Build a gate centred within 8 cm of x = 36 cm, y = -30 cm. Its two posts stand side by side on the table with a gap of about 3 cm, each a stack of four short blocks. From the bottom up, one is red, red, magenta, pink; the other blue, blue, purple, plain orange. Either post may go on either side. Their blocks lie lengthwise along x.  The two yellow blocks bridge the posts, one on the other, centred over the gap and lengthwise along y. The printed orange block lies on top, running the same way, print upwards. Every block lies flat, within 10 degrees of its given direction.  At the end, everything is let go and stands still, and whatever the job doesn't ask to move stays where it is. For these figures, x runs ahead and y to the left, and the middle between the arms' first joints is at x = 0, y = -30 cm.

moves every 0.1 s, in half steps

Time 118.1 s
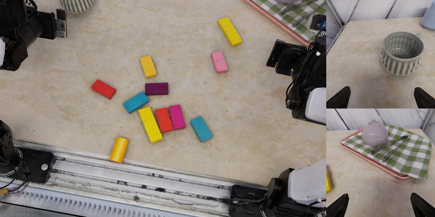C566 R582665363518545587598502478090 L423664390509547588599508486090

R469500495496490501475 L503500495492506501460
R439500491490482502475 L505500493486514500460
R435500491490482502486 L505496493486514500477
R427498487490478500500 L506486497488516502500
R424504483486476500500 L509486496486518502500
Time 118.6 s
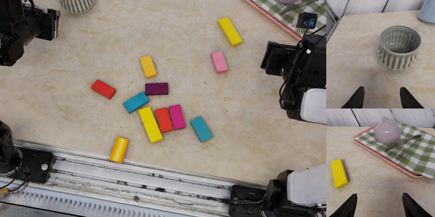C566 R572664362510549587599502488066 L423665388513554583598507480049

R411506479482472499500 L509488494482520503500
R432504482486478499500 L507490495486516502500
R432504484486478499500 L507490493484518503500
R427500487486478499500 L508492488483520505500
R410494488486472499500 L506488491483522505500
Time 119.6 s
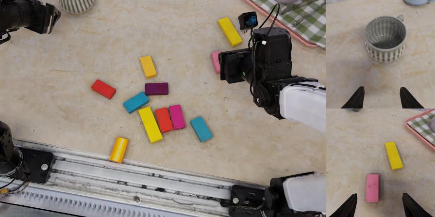C566 R539665356482563575598501522066 L425662387525570567592506460049

R437492489491482495500 L506490487485518505500
R433494488489480494500 L505494485483520505500
R417492488487476494500 L506490487483522505500
R438494493489482494500 L504492489487518504500
R441502490486484492500 L505500485483518505500
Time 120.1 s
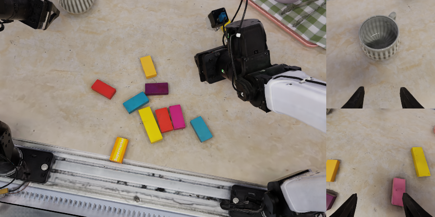C566 R525663354473568568593501536066 L426660385528576559587506451049

R436508485484482491500 L507504482481520505500
R418506484484476491500 L506500487479522506500
R437502489488482492500 L504498489485518505500
R439504489488482490500 L503498485485518505500
R434506485486480488500 L505500483483518505500
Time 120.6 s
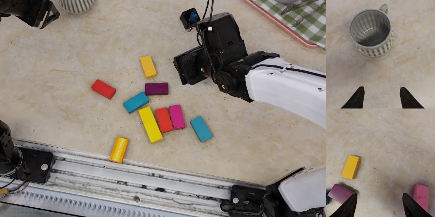C566 R511664351467574558587501549066 L426659384530582549582505443049

R418504484486474488500 L505498485481520505500
R439502487490480490500 L506498487485516505500
R440504484490480490500 L505500483485518505500
R436508483488478488500 L507500481483518505500
R416508483485472486500 L507498484483520507500
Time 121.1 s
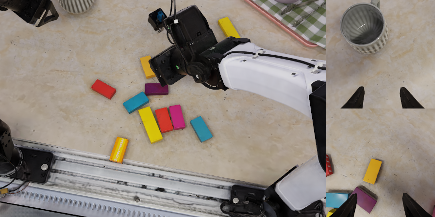C566 R496664350463579549579499561066 L426658383530587540576504436049

R434506485488478488500 L508498486487516504500
R438506481488478488500 L507500482485518507500
R435510477487476486500 L507500481485518507500
R418512474485470484500 L509498482483520509500
R435510477488476488500 L509500482487516506500
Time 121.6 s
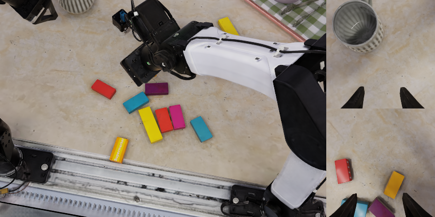C566 R481664348462584539569498572066 L427657382529590533570503429049

R439512474488476488500 L507502482487516506500
R437516475487474484500 L505504481487514508500
R420516476487470484500 L505502485487514508500
R435516475487474486500 L506502487489512506500
R450518472488480488500 L504502489491508504500
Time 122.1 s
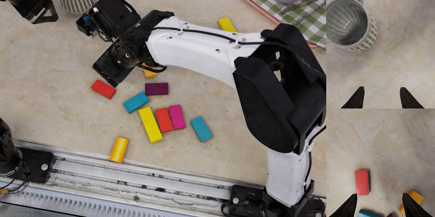C566 R466665346462588530558497582066 L428657381528592526566502425049

R461522474490484488500 L502502489492506503500
R459522477490486490500 L503502491494504503500
R459522477492486491500 L503500493
R474518480493490493500 L503500495
R485520484493494493500
